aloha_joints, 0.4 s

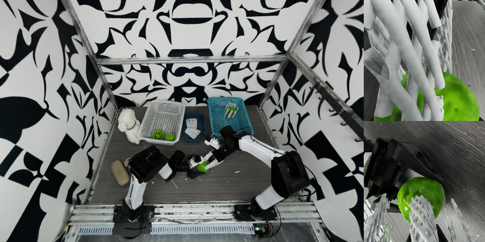R joints 22 92 61 -50 -34 -13, 248 -102 93, -9 57 -82, 59 -63 -50, 18. L joints -42 117 34 60 36 15, 234 -56 26, 12 -93 -34, -99 -13 0, 70. Camera -127 63 907, 63 0 -78, -1 -100 0
[-0.741, 2.050, 0.601, 1.045, 0.633, 0.257, 0.76, 0.383, 1.611, 1.062, -0.869, -0.594, -0.225, 0.19]

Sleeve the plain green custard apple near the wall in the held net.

[-0.741, 2.050, 0.601, 1.045, 0.633, 0.257, 0.64, 0.309, 1.621, 1.003, -0.817, -0.723, -0.201, 0.20]
